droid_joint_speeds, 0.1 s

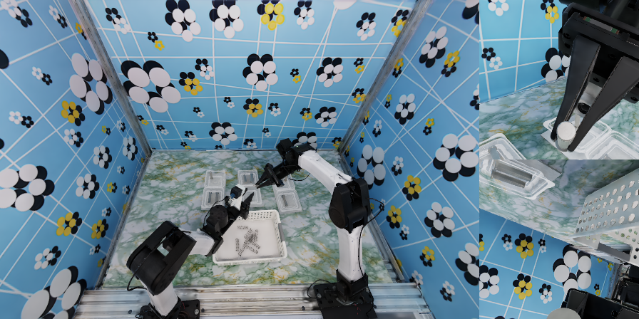R joints 17 123 109 -68 -54 80, 386 -50 181, -15 80 -58, -89 -36 -28, 11. L joints -40 101 34 68 3 -3, 348 -2 187, 72 -69 1, -69 -72 5, 32. Camera -74 84 878, 66 -7 -75, -10 -99 1

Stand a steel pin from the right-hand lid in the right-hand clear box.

[0.01, -0.04, -0.06, 0.06, -0.04, 0.01, 1.00, -0.04, 0.13, 0.19, -0.02, -0.05, 0.06, 0.67]
